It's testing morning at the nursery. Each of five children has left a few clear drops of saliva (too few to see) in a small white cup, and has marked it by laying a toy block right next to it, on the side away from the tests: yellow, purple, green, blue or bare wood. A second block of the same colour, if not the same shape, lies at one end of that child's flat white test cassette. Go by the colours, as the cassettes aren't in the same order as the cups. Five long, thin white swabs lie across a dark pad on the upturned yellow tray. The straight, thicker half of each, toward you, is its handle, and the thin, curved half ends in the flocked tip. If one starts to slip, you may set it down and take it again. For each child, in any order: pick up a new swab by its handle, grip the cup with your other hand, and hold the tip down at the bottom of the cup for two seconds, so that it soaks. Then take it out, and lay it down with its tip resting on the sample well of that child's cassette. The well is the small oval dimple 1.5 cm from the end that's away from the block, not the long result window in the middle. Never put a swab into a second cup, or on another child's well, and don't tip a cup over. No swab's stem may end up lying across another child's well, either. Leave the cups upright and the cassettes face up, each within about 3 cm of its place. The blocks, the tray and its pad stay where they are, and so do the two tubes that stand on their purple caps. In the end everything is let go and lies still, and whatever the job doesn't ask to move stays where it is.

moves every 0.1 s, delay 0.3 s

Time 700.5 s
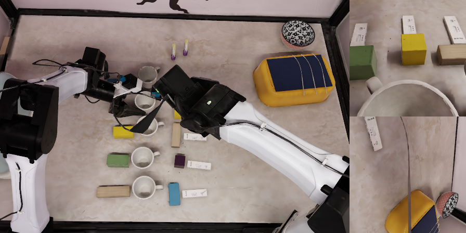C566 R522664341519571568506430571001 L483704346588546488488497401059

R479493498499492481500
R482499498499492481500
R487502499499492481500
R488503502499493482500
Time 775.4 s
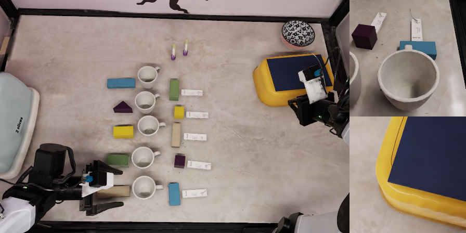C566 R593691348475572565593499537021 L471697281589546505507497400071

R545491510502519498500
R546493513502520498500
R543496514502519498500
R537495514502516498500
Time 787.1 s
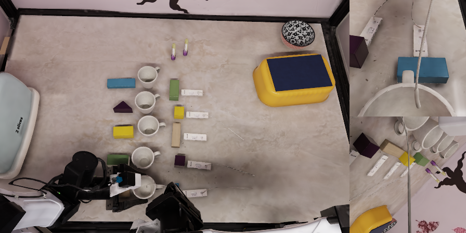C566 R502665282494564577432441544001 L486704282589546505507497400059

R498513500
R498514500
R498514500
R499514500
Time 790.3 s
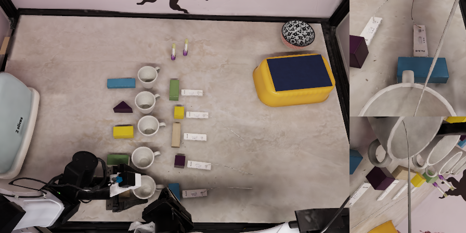C566 R499682283493562578433439542001 L486704282589546505507497400059

hold
hold
hold
hold
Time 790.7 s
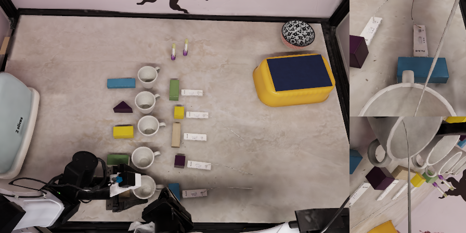C566 R499682283493562578433439542001 L486704282589546505507497400059

hold
hold
hold
hold
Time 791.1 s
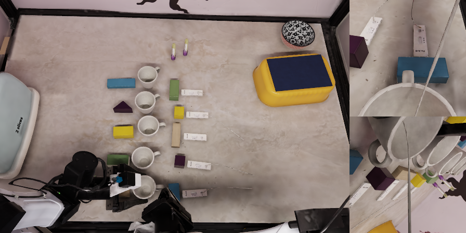C566 R499682283493562578433440542001 L486704282589546505507497400059

hold
hold
hold
hold
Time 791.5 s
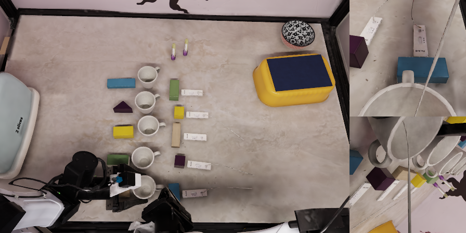C566 R499682283493563578433440543001 L486704282589546505507497400059

hold
hold
hold
hold
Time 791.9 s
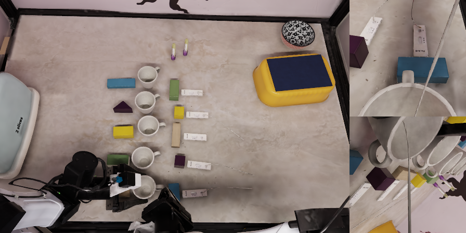C566 R499682283493563578433440543001 L486704282589546505507497400059

hold
R501499500
R502497500
R504491500
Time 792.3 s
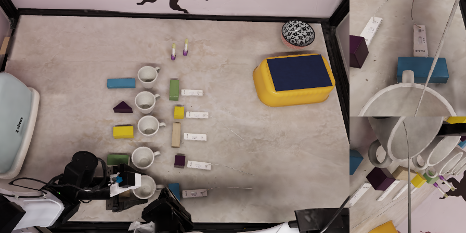C566 R499682283493563578433440543001 L486704282589546505507497400059

R507484500
R509470500499501500500
R511458501
R512447502
R515444502
R516458503
R519464505500501501500
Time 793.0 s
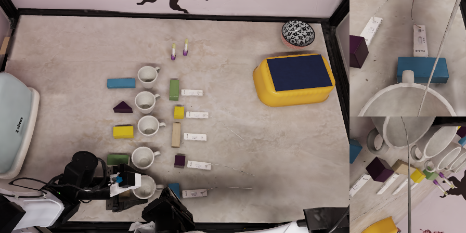C566 R500674282494564576432441544001 L486704282589546505507497400059

R523467508499503502500
R528472515496506508500
R531477520494508514500
R536489523491510518500
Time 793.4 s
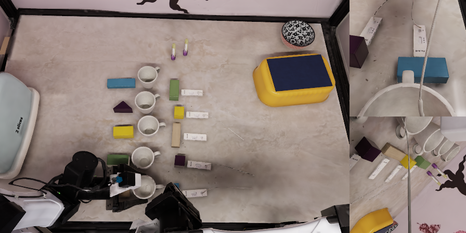C566 R504664283494565575433441546001 L486704282589546505507497400059

R535499523490511519500
R530506522489510521500 L499499499500500500514
R524508520489510522500 L498499499500500500512
R521511519488509524500 L494496499500500500508
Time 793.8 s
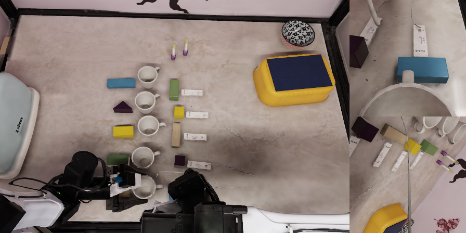C566 R514658289494570571446437557001 L486704282589546505507497400059

R518513518489509524500 L490493499
R516517517489509525500 L485489499
R513519516489508525500 L481489496
R511520515490508526500 L478491492
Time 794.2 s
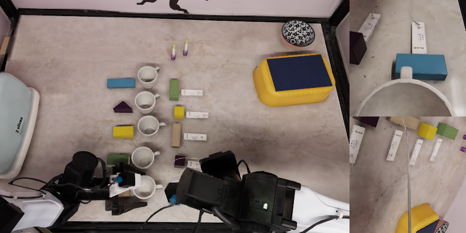C566 R527662297491577563469438572001 L485704282588547505508496400071

R509519515491507527500 L477492490499504501500
R507518515491507527500 L478492488498504501500
R505517516492506527500 L479490488498505501500
R502517515492506527500 L479488487497505500500
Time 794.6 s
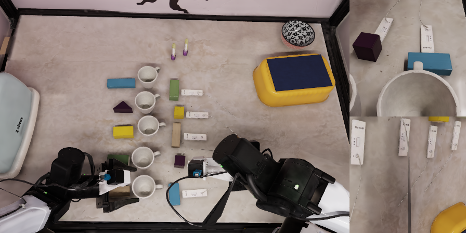C566 R537671303485582555494444583001 L479700284589545509511499401071

R501517514493505527500 L479486487497505500500
R500516514494506527500 L479483485497506499500
R500514515494506527500 L480480483498506498500
R499514515495506527500 L482480482498506498500
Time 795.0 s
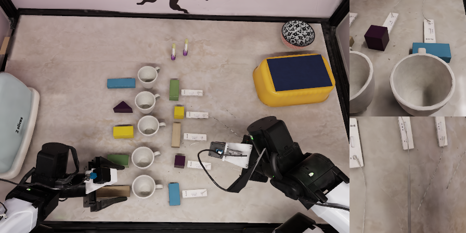C566 R546681307474585546522459589001 L470696285588547510512499401071

R497513513495505525500 L486482481498506497500
R494509510498502520500 L492486482497506497500
R493505509499501518500 L497488484498505496500
R494503509500502516500 L500490487499504496500
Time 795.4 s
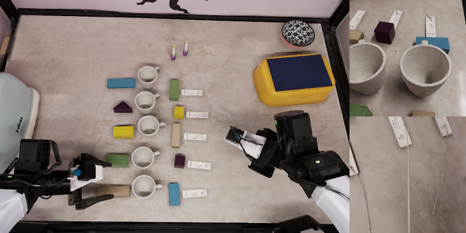C566 R551688311461582541542477587001 L463691285587549510511500401071

R496504508500502514500 L500490491499503496500
R496504506500502512500 L500490494499502496500
R496502505501501510500 L501490497499501496500
R496502505501502509500 L502491497500500496500
